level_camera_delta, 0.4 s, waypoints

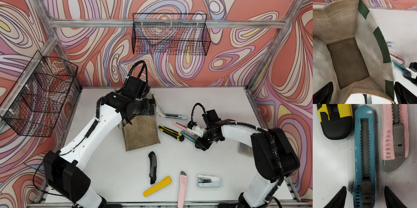R 231 869 443, -23 95 18, 63 0 78, 60. L -64 628 489, 18 80 56, 98 -17 -8, 92. Camera 888, 0 77 63, 100 0 0

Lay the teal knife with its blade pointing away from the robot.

R502505497500503499499 L500500500
